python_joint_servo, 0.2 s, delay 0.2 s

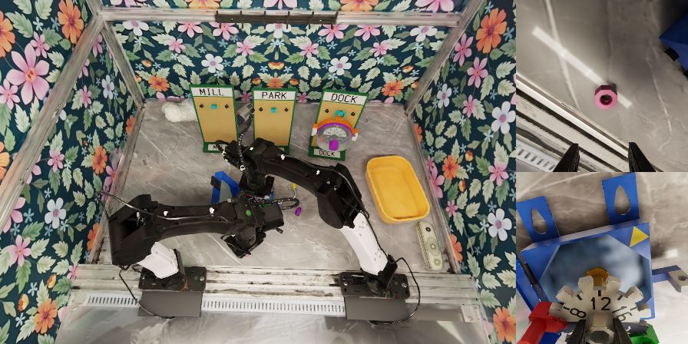R joints 55 132 117 -76 1 68, 262 57 80, -1 -2 -100, -24 -97 2, 21. L joints -69 84 53 -59 1 -109, 85 84 79, -1 1 -100, 65 -76 -2, 36. Camera -187 37 990, 51 2 -86, 3 -100 0
right.servo_j([0.952, 2.298, 2.035, -1.321, 0.015, 1.193])
right.gripper.move(0.021)
left.servo_j([-1.210, 1.472, 0.926, -1.025, 0.011, -1.907])
left.gripper.move(0.036)

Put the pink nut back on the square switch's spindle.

right.servo_j([0.952, 2.309, 1.984, -1.252, 0.016, 1.240])
right.gripper.move(0.010)
